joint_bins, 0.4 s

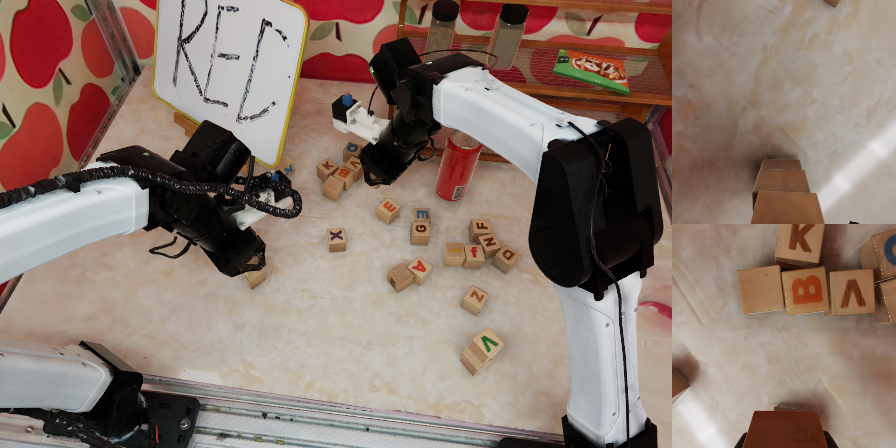R joints 33 126 109 -56 -9 -24, 405 -8 97, 18 29 -94, 86 -52 0, 30. L joints -25 74 47 -44 6 17, 235 172 89, 24 -23 -94, -69 -72 0, 45. Camera -118 -8 695, 57 7 -82, 12 -99 0

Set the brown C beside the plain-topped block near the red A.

141 94 81 140 135 151 48 129 121 139 114 128 127 123
